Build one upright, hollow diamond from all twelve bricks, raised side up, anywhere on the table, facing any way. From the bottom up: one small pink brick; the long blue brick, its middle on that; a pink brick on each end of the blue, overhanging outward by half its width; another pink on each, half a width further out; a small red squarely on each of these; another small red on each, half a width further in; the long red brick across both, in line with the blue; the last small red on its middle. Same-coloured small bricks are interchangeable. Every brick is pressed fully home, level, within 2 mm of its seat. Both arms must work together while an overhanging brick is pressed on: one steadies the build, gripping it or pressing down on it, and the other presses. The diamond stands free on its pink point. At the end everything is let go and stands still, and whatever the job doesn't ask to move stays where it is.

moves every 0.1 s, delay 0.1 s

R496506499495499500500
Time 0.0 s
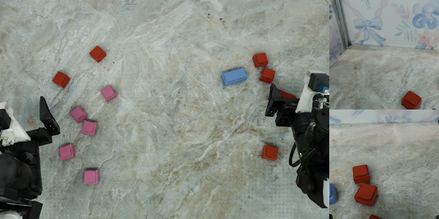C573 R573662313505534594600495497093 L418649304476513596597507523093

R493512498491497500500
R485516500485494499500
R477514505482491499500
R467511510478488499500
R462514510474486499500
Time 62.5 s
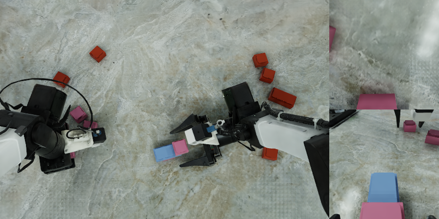C573 R504676278407524472471498596079 L438682277499600499521499402060

hold
hold
hold
R500500499500500500460 L500500500499500500460
R500500499500500500460 L500500500499500500460
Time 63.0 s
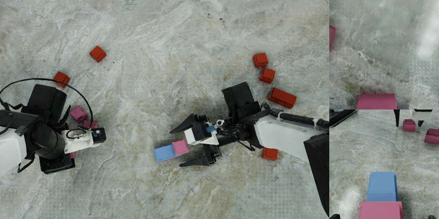C573 R504676278407524472471498596060 L438682277499600499521499402041

R500500499500500500460 L500500500499500500460
R501500499500500500460 L500500500499500500471
R501500499500500500469 L500500500499500500471
R501500499500500500470 L500500501499500500471
R501500499500500500470
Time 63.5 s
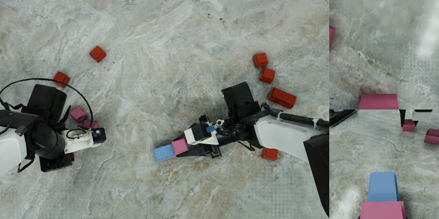C573 R504676278407524472471497596031 L438682277499600498521499402030

R501501499 L499495498
L499491495498499500490
L502482495498495500490
L505473496499490500490
L516467499501479500490
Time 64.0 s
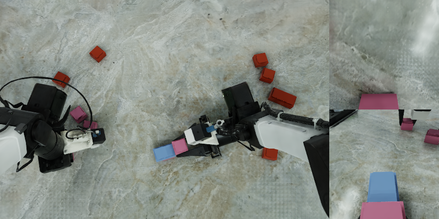C573 R504676278407524472471497596031 L438680276498600494525495403030

L525464499503470500490
L541469496503459500490
L549474495503450501490
L555480493503444501490
L556484493502440501490
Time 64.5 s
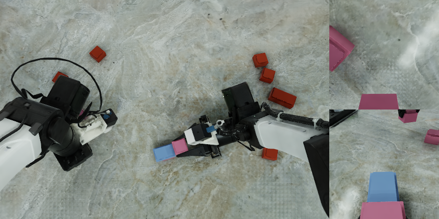C573 R504676278407524472471497596031 L451671277498600497558498419031

L555490492501439501490
L554492492500438501490
L554491493501440501490
L554490494501441501490
L550492495501448501490
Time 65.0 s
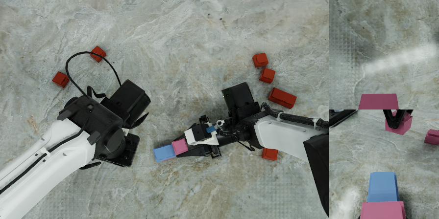C573 R504676278407524472471497596031 L477667278499600497598500479031

L546494495501454500490
L534498495500465500490
L527501496500475500490
L516505498500485500490
L510507499501492500490
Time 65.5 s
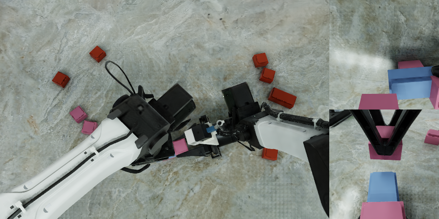C573 R504676278407524472471497596031 L490667279500600498598500519031

L506508499501496500490
L506507499
L504508498
L503508497
L501507497
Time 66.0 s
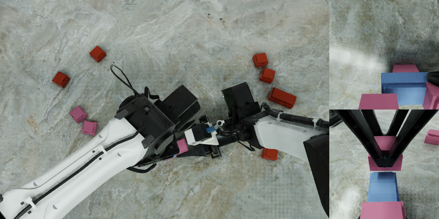C573 R504676278407524472471497596031 L491668279501600498597500523031

L502505497
L502505497
L501504497
L501504497
L501504498
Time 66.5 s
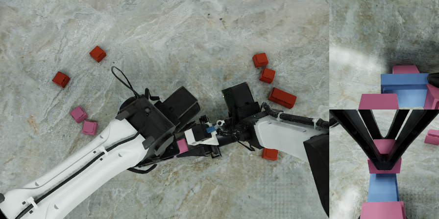C573 R504676278407524472471497596031 L491669279501600498597500523031

L500502499
hold
hold
hold
hold
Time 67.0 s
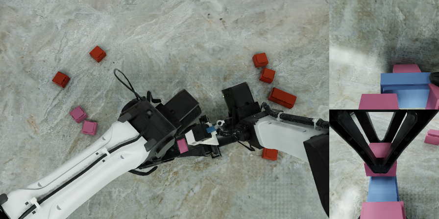C573 R504676278407524472471497596031 L491670278500600498597500522031

L499501502
L499503504500498501490
L500503503
L500502503
L500500503
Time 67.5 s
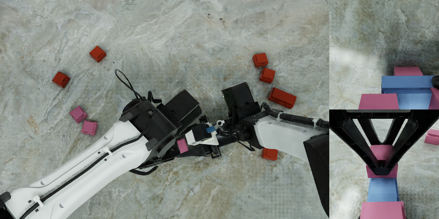C573 R504676278407524472471497596031 L491671278499600498597501523031

L501498503
L501498503
L501498503
L501498503
L501498503
L501498502
L501498501
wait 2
